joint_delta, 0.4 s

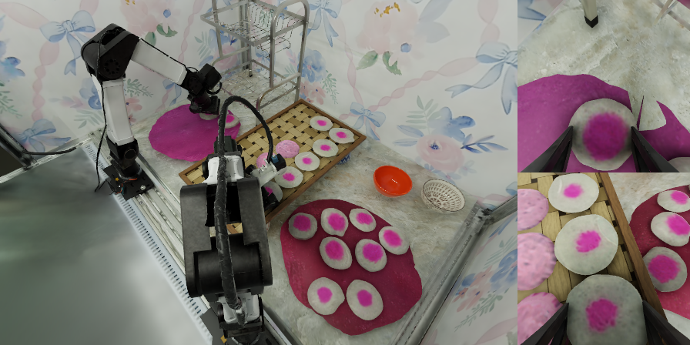R joints 56 92 55 -37 37 65, 259 -102 79, 62 -17 -77, -25 -97 1, 81. L joints 5 104 57 -18 -20 -32, 387 395 18, 36 37 -86, 67 -74 -3, 67. Camera -20 -375 672, 41 46 -79, 74 -67 0

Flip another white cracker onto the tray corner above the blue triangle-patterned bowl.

R485421545453393533501 L468344456559504472487
